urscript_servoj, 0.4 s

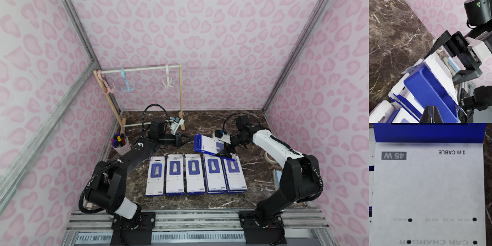R joints 13 93 71 -49 -44 -65, 309 -117 158, 6 73 -68, 100 -9 -1, 89. L joints -21 88 56 1 55 -20, 324 37 215, 18 -94 -30, -64 -34 69, 0. Camera -119 65 876, 64 -1 -77, -1 -100 0
servoj([0.2189, 1.6266, 1.2330, -0.8602, -0.7728, -1.1270]) # right
rq_move(24) # right
servoj([-0.3639, 1.5428, 0.9814, 0.0192, 0.9581, -0.3537]) # left
rq_move(255) # left

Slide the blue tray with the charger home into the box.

servoj([0.2143, 1.6270, 1.2340, -0.8709, -0.7944, -1.1332]) # right
rq_move(28) # right
